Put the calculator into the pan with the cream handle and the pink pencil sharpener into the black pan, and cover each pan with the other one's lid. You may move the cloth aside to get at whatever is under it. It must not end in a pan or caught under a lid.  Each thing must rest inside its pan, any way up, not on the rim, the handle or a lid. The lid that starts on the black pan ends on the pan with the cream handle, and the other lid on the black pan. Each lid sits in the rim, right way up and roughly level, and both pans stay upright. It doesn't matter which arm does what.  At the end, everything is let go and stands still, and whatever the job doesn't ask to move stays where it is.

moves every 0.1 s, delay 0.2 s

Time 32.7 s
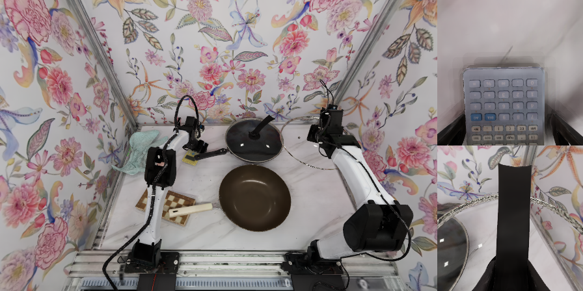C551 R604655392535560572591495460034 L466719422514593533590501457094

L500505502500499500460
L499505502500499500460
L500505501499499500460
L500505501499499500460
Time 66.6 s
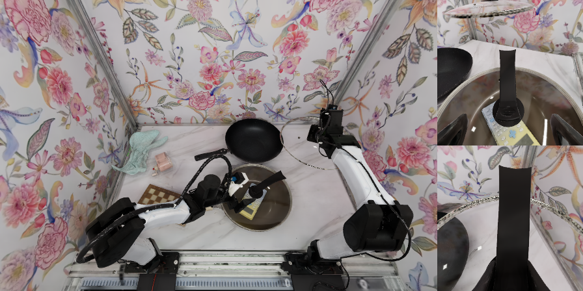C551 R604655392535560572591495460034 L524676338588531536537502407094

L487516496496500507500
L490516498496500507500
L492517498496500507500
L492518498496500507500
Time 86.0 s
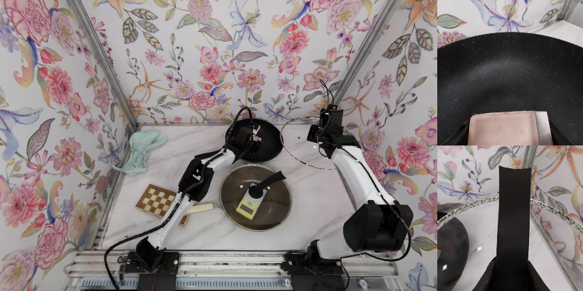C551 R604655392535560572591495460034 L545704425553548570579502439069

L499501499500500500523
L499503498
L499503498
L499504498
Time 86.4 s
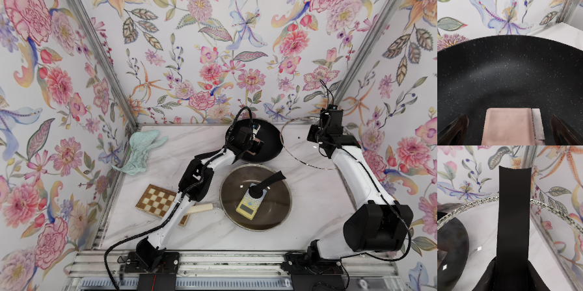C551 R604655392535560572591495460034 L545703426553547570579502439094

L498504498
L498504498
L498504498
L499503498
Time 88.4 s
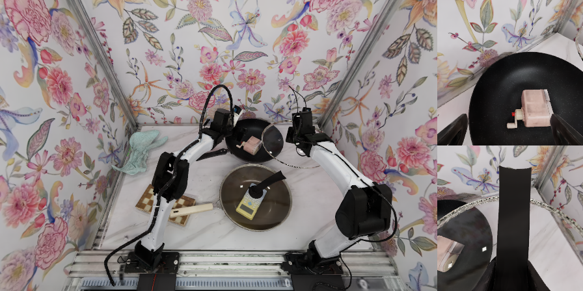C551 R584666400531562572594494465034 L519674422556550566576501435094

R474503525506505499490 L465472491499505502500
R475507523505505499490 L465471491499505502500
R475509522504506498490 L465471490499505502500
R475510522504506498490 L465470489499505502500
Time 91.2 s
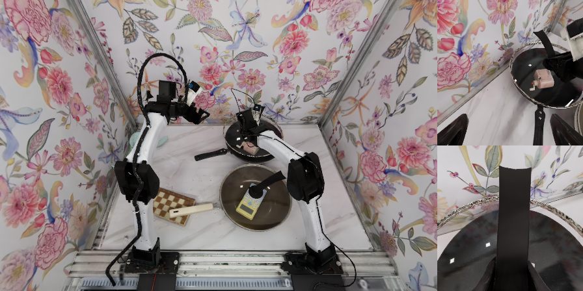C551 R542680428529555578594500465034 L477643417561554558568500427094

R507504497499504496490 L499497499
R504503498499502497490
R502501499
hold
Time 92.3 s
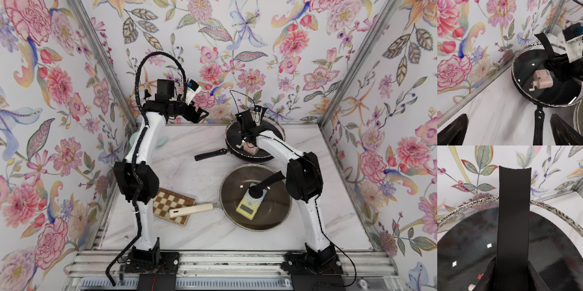C551 R545682427535555576592495461034 L476641416562554557568501426094

R501516505
R501511504502500503490
R502510503
R503511502
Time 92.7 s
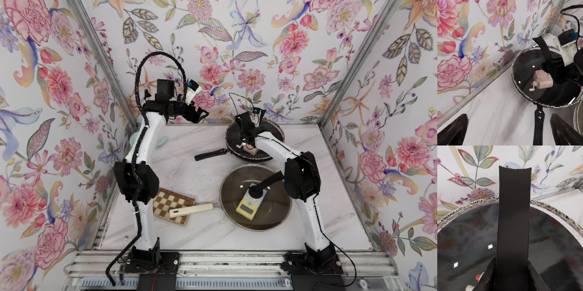C551 R544685427536555575592494461034 L476641416562554557568501426094

R503511501
R502510501
R502510501
R501508500
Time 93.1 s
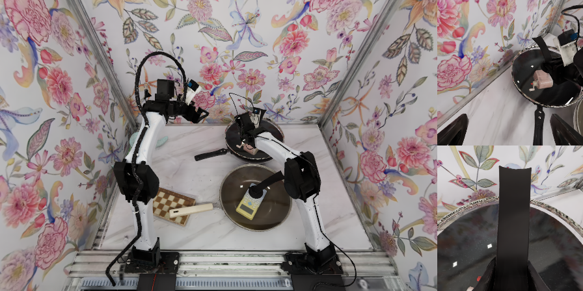C551 R544686428535555576592495461034 L476641416562554557568501426094

R500504500
R499504501
R499505501
R499507501
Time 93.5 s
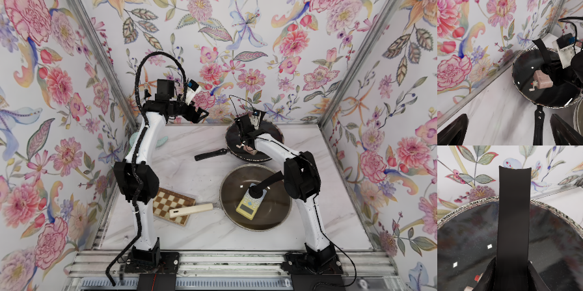C551 R544688427536555575592495461034 L476641416562554557568501426094

R500509501
R499508501
R499510501
R499510500
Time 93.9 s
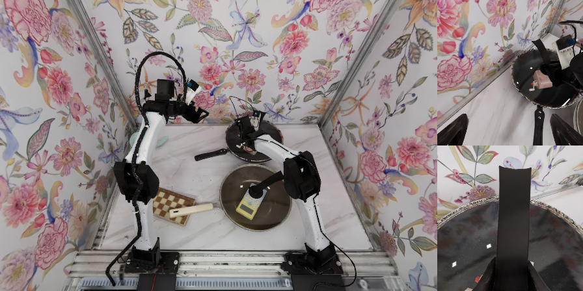C551 R544689428535554576592496460034 L476641416562554557568501426094

R500509499
R500509499497498499490
R500509499497498499490
R500509498496498499533
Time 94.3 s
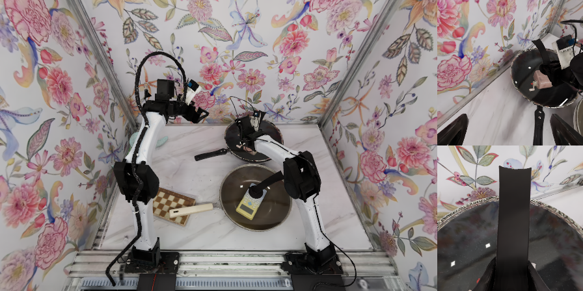C551 R544689428535554577592498460034 L476641416562554557568501426094

R500509498496498499533
R500509498496499499529
R502517492491498497500
R503520490489498496500
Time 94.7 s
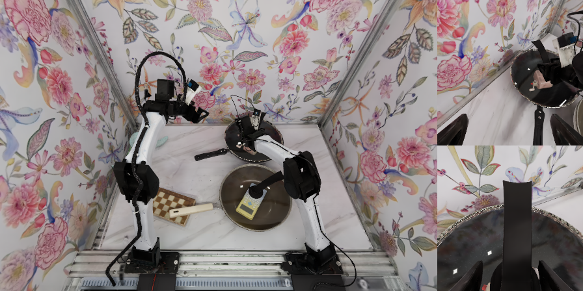C551 R543687430534550580591503460065 L476641416562554557568501426094

R503521490489498496500
R502521490489498496500
R497512481491498497521
R492502472492498497521
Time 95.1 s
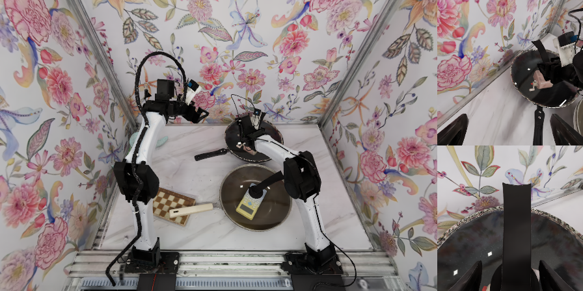C551 R544687430534550579591502459065 L476641416562554557568501426094

R488492464494498498520
R485483458496499499510
R482479455498500499506
R484481455
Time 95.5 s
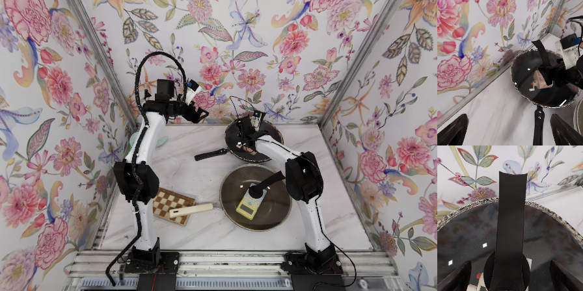C551 R543686424534554577592498461092 L476641416562553557568501426094

R493493466497503498500
R502504478496504497500
R507512487496504497500
R507514490496503496500
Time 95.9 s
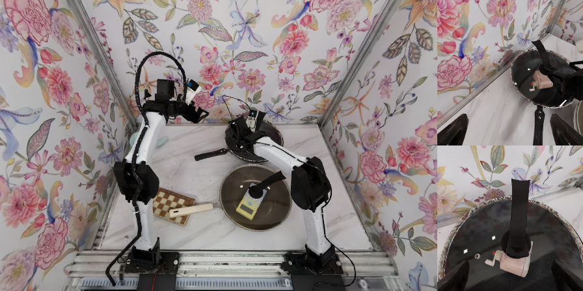C551 R535676415530553579593501464095 L476641416562553558568501426094

R506513491496503497500
R505512492497503497500
R505509493498502497500
R504506496
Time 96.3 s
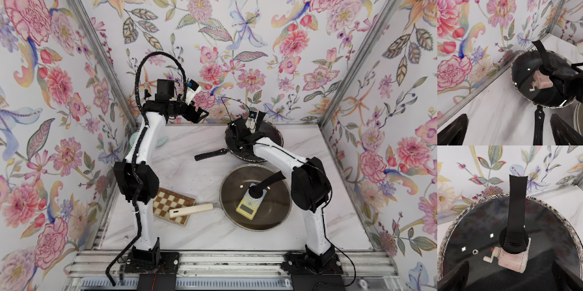C551 R536678413532554578593499463095 L476641416562553558568501426094

R502502498
R500497500
R499497501
R499497501
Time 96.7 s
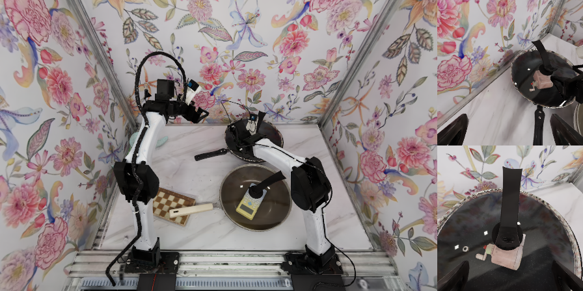C551 R538680411535555576592495461095 L476641416562553558568501426094

R499497501
R499497501
R499497501
R499497501
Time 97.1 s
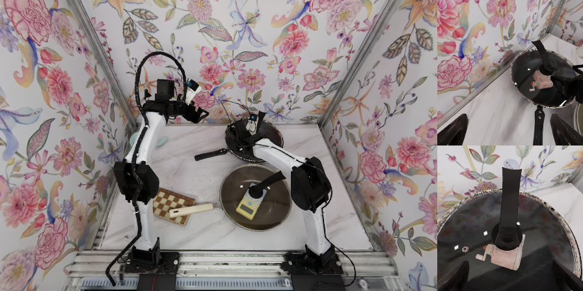C551 R538680412535555576592495461095 L476641416562553558568501426094

R499497501
R499497501
R499498501
R499498501
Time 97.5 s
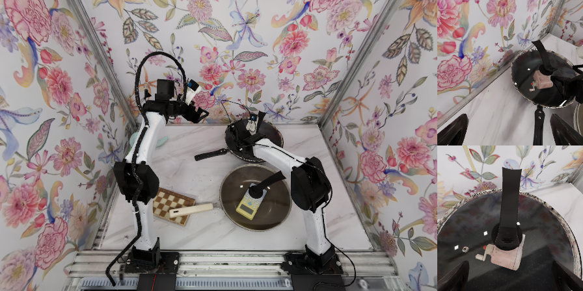C551 R538680411535555576592495461095 L476641416562553558568501426094

R499498501
hold
hold
hold
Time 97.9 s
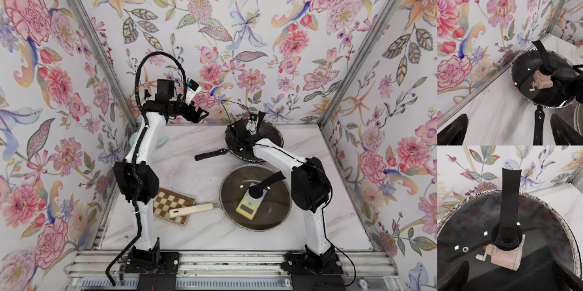C551 R538680411535555576592496461095 L476641416562553558568501426094

hold
hold
hold
hold
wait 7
done
